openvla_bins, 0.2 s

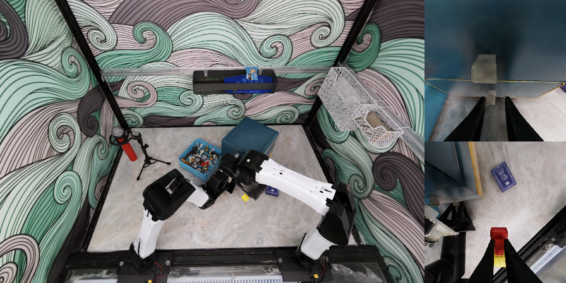R 158 190 758, 26 43 86, 68 55 -48, 17. L 107 167 949, 57 -27 77, 78 46 -42, 32. Camera 871, -1 -65 -76

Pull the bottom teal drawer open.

128 128 128 128 128 128 0 128 128 128 128 128 128 87
